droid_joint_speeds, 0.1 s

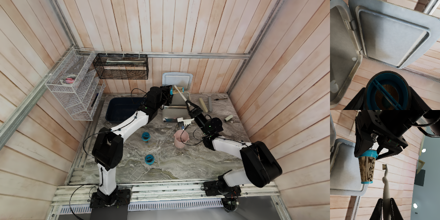R joints 20 83 33 70 -12 -113, 383 -134 309, 81 50 32, -48 23 85, 9. L joints -35 113 93 12 4 -107, 498 -54 294, 77 -61 -15, 29 13 95, 57. Camera -92 52 865, 61 -8 -79, -9 -100 3

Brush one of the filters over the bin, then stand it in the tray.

[0.00, 0.00, 0.00, 0.00, 0.00, 0.01, 1.00, 0.02, 0.02, 0.01, 0.06, 0.01, 0.00, 0.83]
